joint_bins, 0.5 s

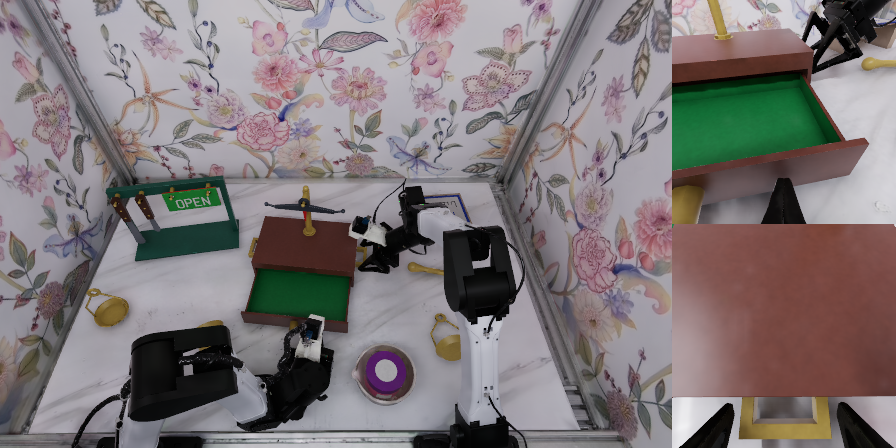R joints 8 127 91 -39 -43 -70, 444 -128 37, 9 70 -71, 99 -12 1, 73. L joints -74 116 33 54 -53 -23, 238 -20 33, 92 -27 -28, -28 -96 -1, 0. Camera -144 -53 865, 64 0 -77, -1 -100 0

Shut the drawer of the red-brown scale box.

128 128 128 128 128 128 157 128 128 128 128 128 128 0
